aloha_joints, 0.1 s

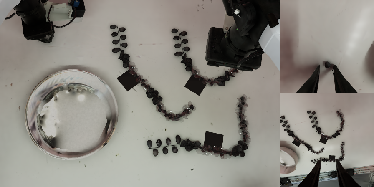R joints 15 97 91 -77 3 24, 321 -234 169, 11 -3 -99, -19 -98 0, 36. L joints -15 144 128 -71 9 65, 475 160 14, 0 -15 -99, -98 -19 3, 30. Camera 1 2 853, 34 -8 -94, -4 -100 7
[-0.264, 2.522, 2.227, -1.241, 0.153, 1.127, 0.32, 0.255, 1.700, 1.588, -1.346, 0.046, 0.422, 0.39]

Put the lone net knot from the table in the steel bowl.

[-0.275, 2.514, 2.220, -1.232, 0.154, 1.122, 0.33, 0.255, 1.700, 1.588, -1.346, 0.046, 0.422, 0.39]
